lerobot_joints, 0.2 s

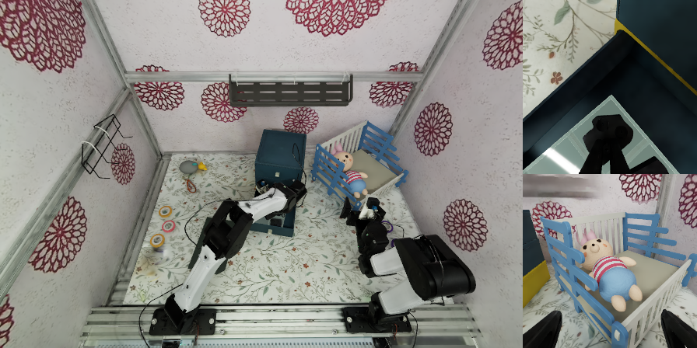R joints 6 90 9 78 15 2, 357 -311 143, 99 -15 -4, -15 -99 -1, 94. L joints -45 136 109 -57 -33 -77, 406 32 30, 46 32 -83, 56 -83 -1, 6. Camera -116 62 882, 64 -1 -77, -1 -100 0
{"right_j1.pos": 5.7, "right_j2.pos": 90.2, "right_j3.pos": 9.4, "right_j4.pos": 77.9, "right_j5.pos": 15.1, "right_j6.pos": 2.0, "right_grip.pos": 100, "left_j1.pos": -44.5, "left_j2.pos": 136.2, "left_j3.pos": 109.0, "left_j4.pos": -56.6, "left_j5.pos": -33.3, "left_j6.pos": -76.8, "left_grip.pos": 6}

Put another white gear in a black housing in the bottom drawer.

{"right_j1.pos": 5.7, "right_j2.pos": 90.2, "right_j3.pos": 9.4, "right_j4.pos": 77.9, "right_j5.pos": 15.1, "right_j6.pos": 2.0, "right_grip.pos": 100, "left_j1.pos": -44.4, "left_j2.pos": 135.9, "left_j3.pos": 109.3, "left_j4.pos": -56.8, "left_j5.pos": -33.2, "left_j6.pos": -76.8, "left_grip.pos": 0}
